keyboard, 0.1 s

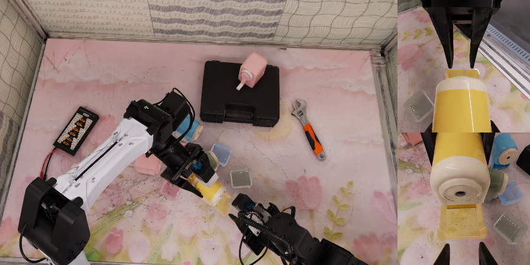R 93 759 87, -60 63 50, 64 0 77, 29. L 15 733 147, 65 58 -50, -62 1 -79, 47. Camera 911, 0 94 35, 100 0 0

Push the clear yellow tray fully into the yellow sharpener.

R> a2 w2 x1 L> x46
